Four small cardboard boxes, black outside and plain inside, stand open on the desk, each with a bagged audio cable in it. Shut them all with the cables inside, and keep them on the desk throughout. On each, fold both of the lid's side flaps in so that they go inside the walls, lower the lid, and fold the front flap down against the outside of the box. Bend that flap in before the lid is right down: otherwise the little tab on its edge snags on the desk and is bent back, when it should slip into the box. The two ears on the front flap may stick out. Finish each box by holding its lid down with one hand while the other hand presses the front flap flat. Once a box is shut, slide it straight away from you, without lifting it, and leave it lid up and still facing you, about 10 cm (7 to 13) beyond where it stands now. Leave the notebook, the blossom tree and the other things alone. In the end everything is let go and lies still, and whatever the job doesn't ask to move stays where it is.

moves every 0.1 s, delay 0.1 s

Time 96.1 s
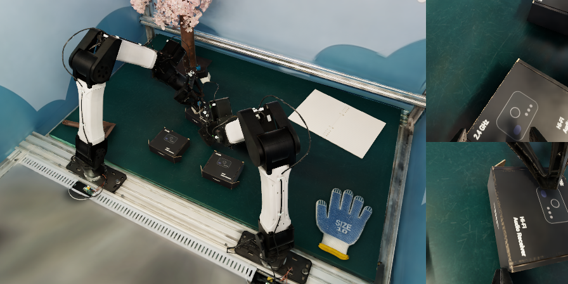C550 R496714444468566568580481556009 L492706472572569493491499400054

R517472476493525503500 L498465492503478506500
R518477475493526503512 L495475493502476506500
R519479476493527503509 L493480494502476506500
R521482476494527504512 L490486494502476505500
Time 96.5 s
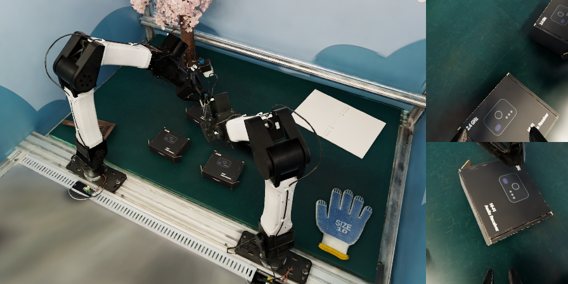C550 R503708439485570569592484536019 L492699466567574506509500400054

R521482477495527504508 L490488496503476504500
R521484477497527505512 L489492497503475504500
R521485477497527505508 L490494498503475504500
R521488477498527506512 L490495499503476503500
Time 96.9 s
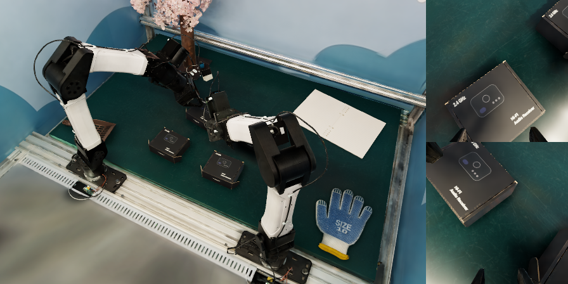C550 R510706435502574567599488511034 L488700461559579517529499404054

R522489477498527506508 L488496500503476502500
R522490477498526506512 L487498499503476502500
R522491477499526505508 L487499498503476502500
R523490478499526505510 L489499497503477502500
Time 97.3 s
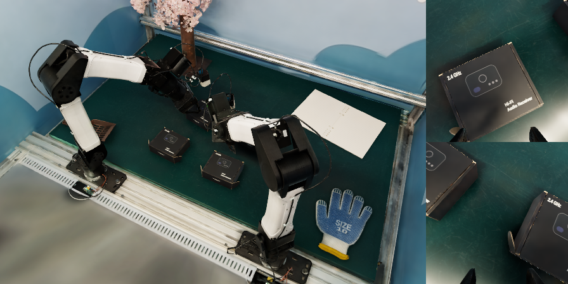C550 R518707429515578561599491486049 L485704456549583526547500412054

R522490479500525505506 L488499497503478501500
R516488484501519504500 L491495501503482500500
R515487485501518504500 L491493502503484500500
R515487486501516504500 L493491503503485500500
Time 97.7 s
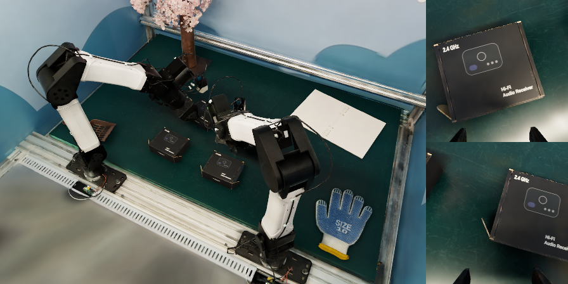C550 R523708425524580555594494467055 L482707453541586531560500420054

R514487487501515503500 L494492501503487500500
R512488487501513502500 L494492500503488500500
R511486488502512502500 L495490501504490499500
R510486489502511502500 L496490501504490499500
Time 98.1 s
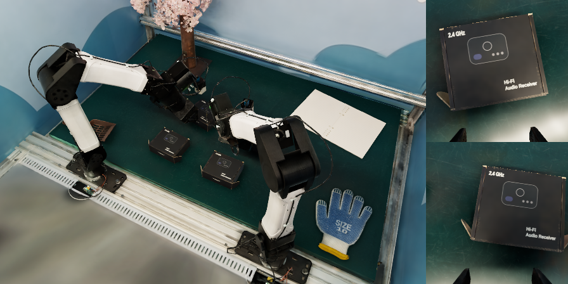C550 R526708424529581551590496456055 L481708451536587533567500426054

R511486489502511502500 L497489500503491499500
R511485490502511502500 L498488499503491499500
R507485491502509502500 L498488502504493499500
R505485492503506501500 L499487505505494498500
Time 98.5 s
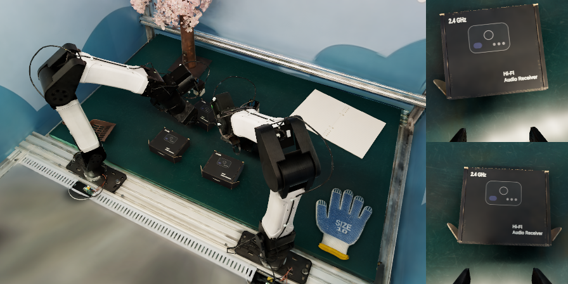C550 R529707422532582547585498447055 L480709449532588534572501430054

R502487493503503500500 L500485507505496497500
R502488493502502499500 L501485508505497497500
R502488493 L501485507505498498500
R501488493 L502485507505498498500
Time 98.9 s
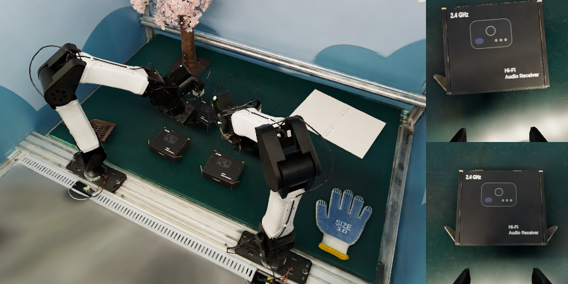C550 R529707422533582547584498445055 L480709449532588535573501431054

R500489494 L502486507505498497500
R500493496 L503489506504499497500
R499498498 L504492504503500498500
R498501499 L504495503
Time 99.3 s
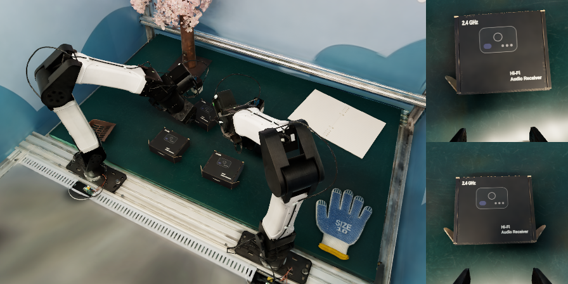C550 R531703421534581548583499444055 L479706450532587538574502433054

R498502499 L504497502
R498502500 L504499501
L503500500
hold
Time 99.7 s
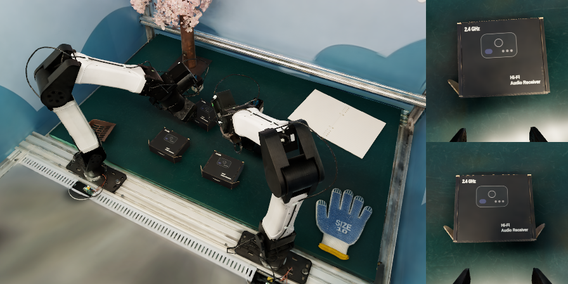C550 R530703421534581548583498444055 L480705451533586539574502433054

hold
hold
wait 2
R498512506502499502500 L507511501500497498500
R496523512505498503500 L514520503501494495500
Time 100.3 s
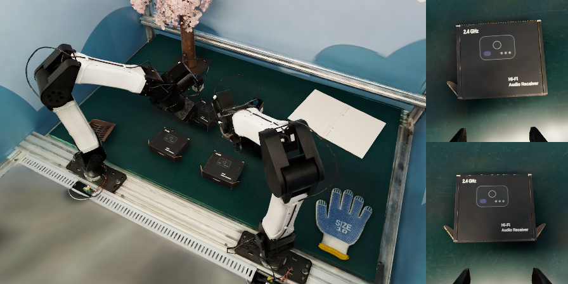C550 R530703421534581549583499444055 L481705451534585540574502433054

R498538510503497502500 L515534500501493496500
R501550506500497501500 L511545497499494498500
R501540505499497501500 L503540496499495500500
R504527507499498501500 L501530500499497501500
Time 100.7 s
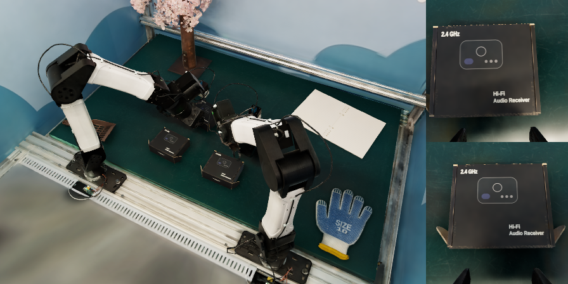C550 R530715422533580550584499446055 L486715450535585541576500435054

R506516510499498502500 L500521503499499502500
R508512512498497501500 L501517508498500503500
R509512513497496501500 L500515511498500504500
R510509520497494501500 L506510519498500503500
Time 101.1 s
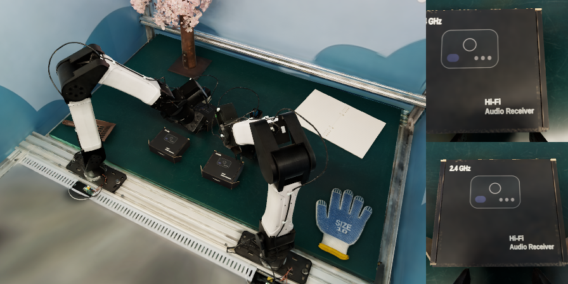C550 R532718424533580550584499446055 L488720451533585540576501435054

R511505528498493502500 L510506526
R515503537499492502500 L514506533498500502500
R517503541500492502500 L515507536498501503500
R513503534500492502500 L511509528497501503500
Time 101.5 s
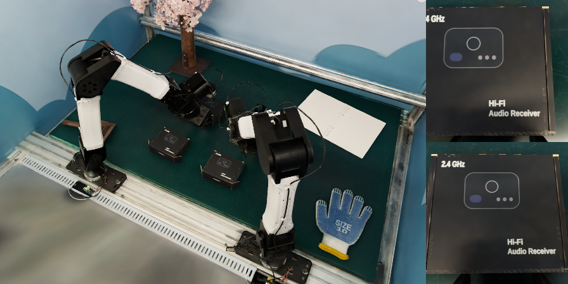C550 R538719433532581549586498449055 L494719461533585541578501437054

R514503533500493502500 L510509528497501503500
R515503534499493502500 L510510528497501504500
R512503528500495502500 L507510522497501504500
R510504520499497502500 L502510516498500503500
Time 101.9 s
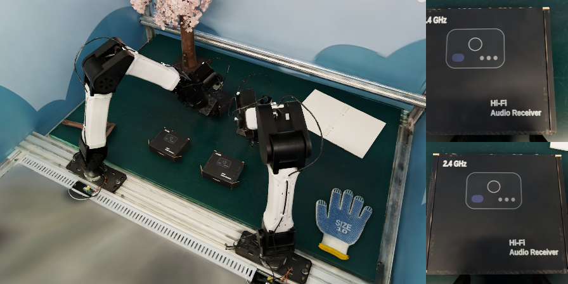C550 R544719443530581550587498451055 L500719472533584542578501438054

R506504510499498501500 L496510508497499503500
R501500500499499501500 L490505498497498503500
R498496489498501502500 L485499492497498503500
R491491477 L476494480498497502500
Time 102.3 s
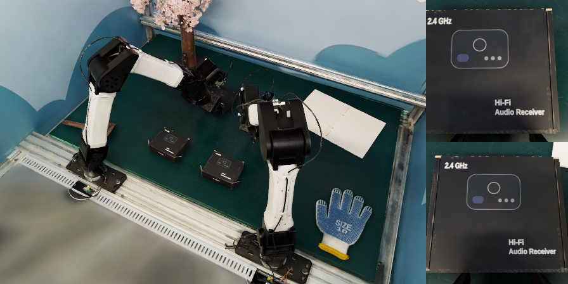C550 R544719444530581550588498452055 L500719473532585542578501438054

R484485467499502502500 L469488470498496501500
R485485471 L471488473498495501500
R483485471501502502500 L473487471499496500500
R485489468500504501500 L471492469499495500500
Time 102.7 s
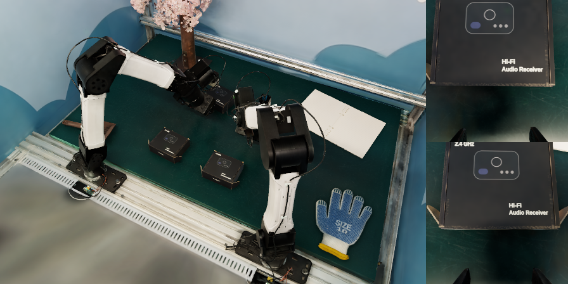C550 R539714437528581551588499452055 L495713467533584543580500439054

R484491461499504501500 L462496462498495502500
R488493470499503501500 L471497473498495502500
R489493471500503501500 L472496474499495501500
R488494468500504501500 L469499472499495501500
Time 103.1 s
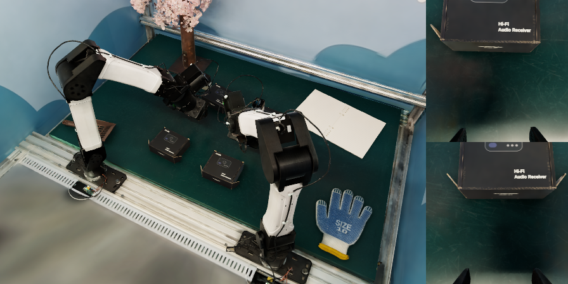C550 R532711427528581551587500451055 L487709456533584544581499441054

R483495461499503501500 L461501464498495502500
R487495470 L470500472498495502500
R488495471500503501500 L471500474499495502500
R488498468500504500500 L467504472499494502500
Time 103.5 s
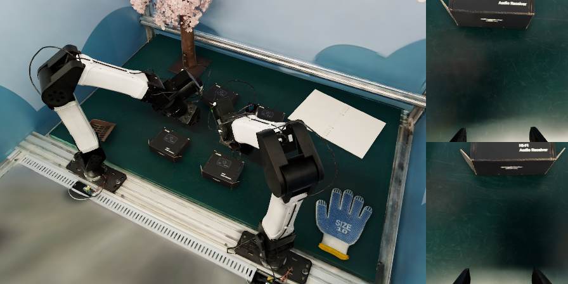C550 R525708419527581552587502451055 L481706447534583545582497442054

R484498461499503500500 L459506464499495503500
R489499470 L467505473498495503500
R491498470500504500500 L468504475499494503500
R490500468500504500500 L465507474499494503500
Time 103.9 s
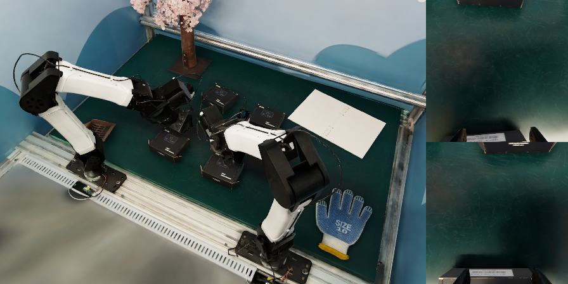C550 R519707412526581553587504451055 L476705439536582545582495443054

R485500461 L458509467499494504500
R482500459 L457507464499495503500
R485500460500504500500 L457507467500493503500
R489501462499504500500 L457509471500492504500
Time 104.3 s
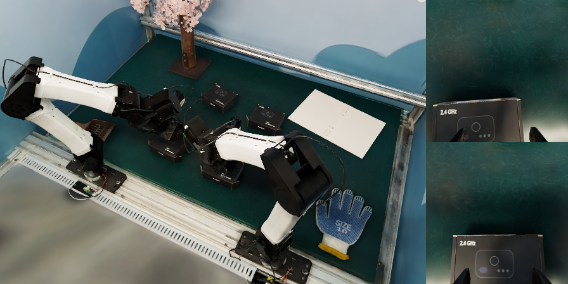C550 R509706401524581554588505454055 L469703426539581544581493442054

R496500472500505499500 L462511482501492505500
R500500476500505499500 L466511487501492505500
R500500480500504498500 L469511490501493505500
R498499481500503499500 L471510490501494505500
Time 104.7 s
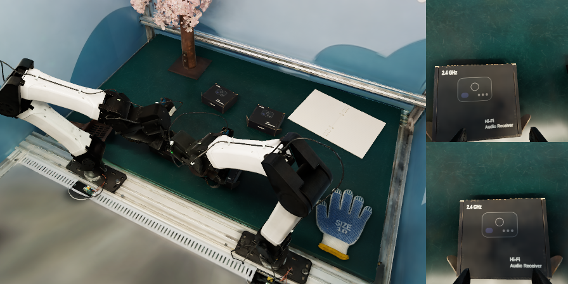C550 R504706393523581554588506453055 L463703418539581544582491444054

R499499484 L473510492501495505500
R500498488 L475510496502495505500
R500497491 L476510499502495505500
R500497492500501498500 L478510500503496505500
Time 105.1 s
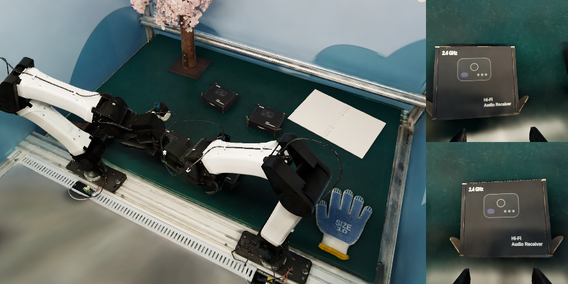C550 R502706389522581554588508452055 L460703413539581543583490445054

R500498492 L478509500503496505500
R501500492499501497500 L479509500503497505500
R501500493499501497500 L479509502503497506500
R502500496500501497500 L481509505503496505500
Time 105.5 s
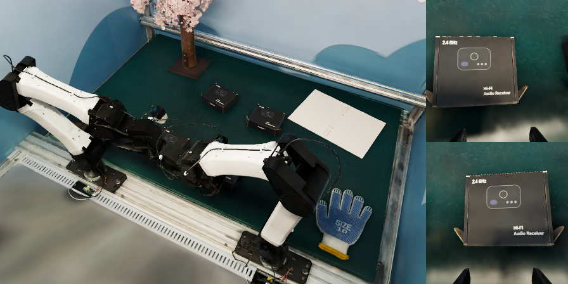C550 R500705387521581554588509453055 L459703411540581543583489445054

R504500497499501497500 L483509507503496505500
R505501499499501496500 L484509508503497505500
R506501499499501496500 L485509508504498506500
R505501499499501496500 L485508508504498506500
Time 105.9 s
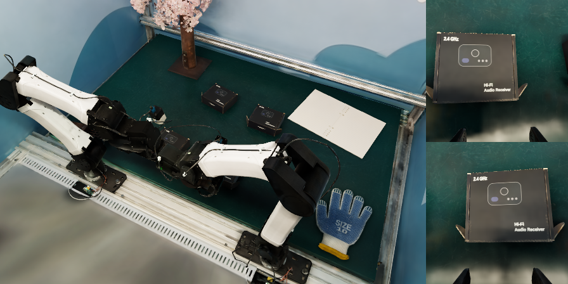C550 R500705387521581554588509452055 L458703411539581543583489446054

R505500499499501497500 L485509508504498506500
R505500499499501497500 L487508506503498505500
R504500500 L491505504502499503500
R503500500 L496501502
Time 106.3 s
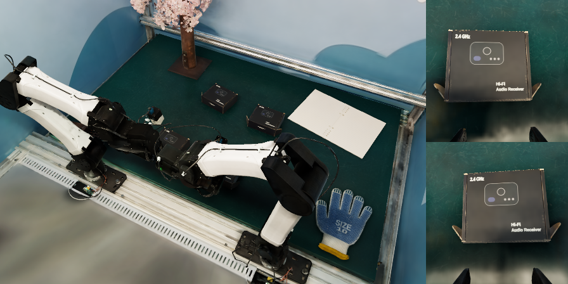C550 R500705386523581554587507452055 L455705412535582546585494447054

hold
hold
hold
hold
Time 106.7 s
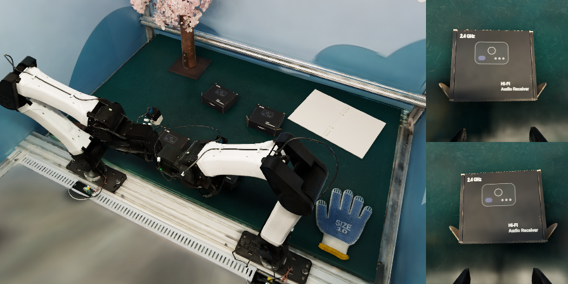C550 R501705386524581553587506452055 L454705412535581547585494447054

R495511503502499502500 L507511498499500497500
R491521506503498505500 L513521497498500494500
R494535506502498504500 L512534498498500495500
R499543504501497502500 L511539498498501496500
R500534503500497501500 L512528497498501496500
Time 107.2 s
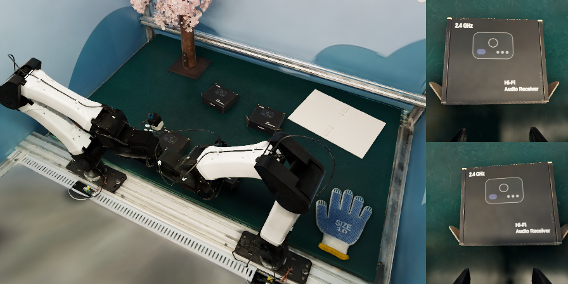C550 R500713387523581555588507453055 L454715413534581547585495447054

R502522506500497501500 L513517500498502496500
R503513509500498501500 L514509503498503497500
R506510512499497500500 L514506508499503499500
R508510512498496499500 L513505510499504501500
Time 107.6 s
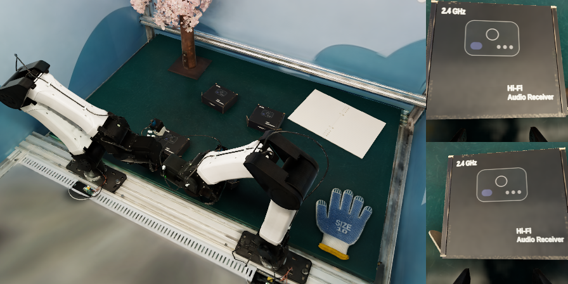C550 R501718390522580555588508453055 L455719415535581548585494448054

R510509517498494499500 L518503513498505500500
R510508520498493499500 L521501515498506499500
R513507528498493500500 L526501523498506499500
R513505533498492501500 L530500528499506498500
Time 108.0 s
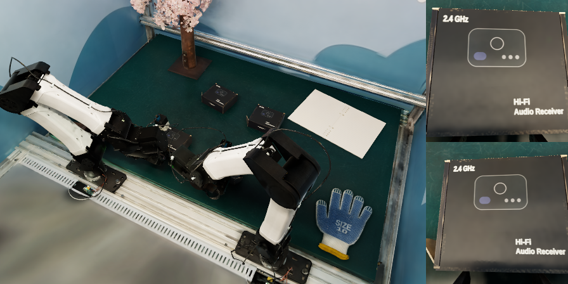C550 R507718398523580556588506454055 L459721423533581548586495449054

R509505526498492501500 L527498521499506498500
R509506526498492501500 L531495522499506496500
R510507529498493501500 L535491527499505495500
R507506523498494502500 L532491523499503494500
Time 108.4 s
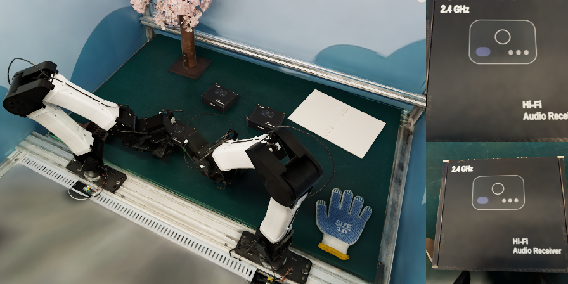C550 R514719406524580554589504455055 L462722432529583548587498451054

R506504518498496502500 L526492518500502495500
R503502514499497503500 L520494513500501496500
R500497505500500502500 L511491506500500498500
R499493495500501502500 L503487499500498498500
